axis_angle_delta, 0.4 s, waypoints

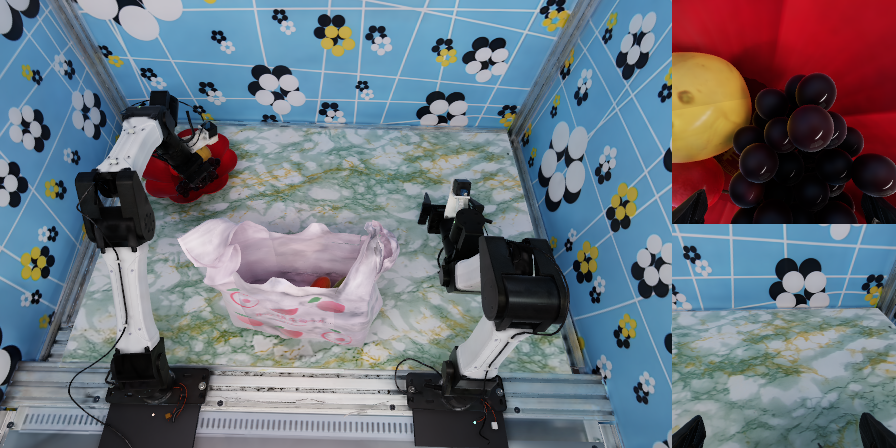R 421 -317 104, 97 -3 -24, -3 -100 0, 92. L 523 326 61, 23 -9 -97, -62 -78 -7, 92. Camera -137 -49 900, 52 0 -86, 2 -100 1

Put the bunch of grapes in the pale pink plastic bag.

left position: 0.3 -0.4 -1.5; rotation: -0.08 0.04 1.00 0.9
